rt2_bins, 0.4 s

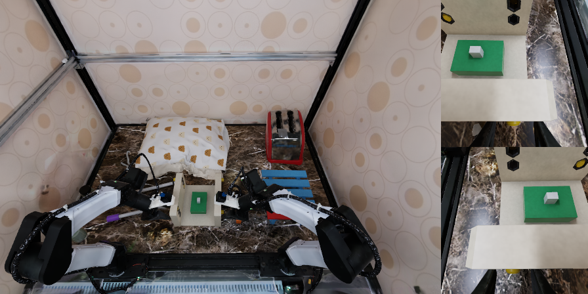R 174 -81 86, 1 70 -72, 100 -2 -1, 39. L 176 144 84, -3 -70 -71, -100 3 1, 40. Camera -151 -56 866, 64 -1 -76, -1 -100 0

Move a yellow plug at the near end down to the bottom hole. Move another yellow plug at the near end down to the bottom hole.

0 129 128 128 127 128 128 166 128 128 128 128 128 127 165
